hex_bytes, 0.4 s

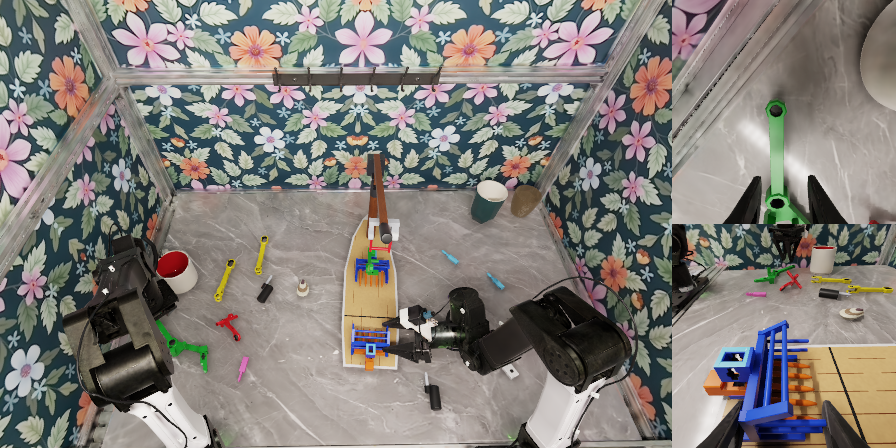R 118 841 354, -96 26 6, 6 1 100, 55. L -414 845 404, -14 99 7, 71 5 70, 35. Camera 900, 0 78 63, 100 0 0

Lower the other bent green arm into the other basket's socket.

8008008008008008008BD80B8068C27FD8017FE9FA
